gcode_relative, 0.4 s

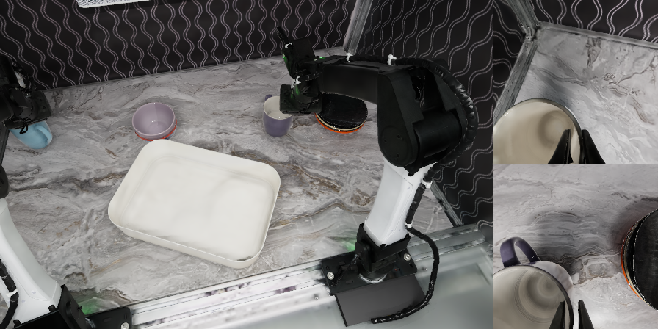R 431 -263 88, 48 -8 -88, -25 -97 -5, 12. L 555 413 100, 63 19 -76, 27 -96 -3, 13. Camera -128 1 723, 54 -13 -84, -23 -97 0

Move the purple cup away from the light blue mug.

T1 G91 G1 X0.3 Y-0.1 Z11.9 A0.0 B-0.6 C-0.2 S0.0
T2 G91 G1 X1.0 Y0.4 Z15.1 A0.2 B-0.5 C-0.5 S0.0
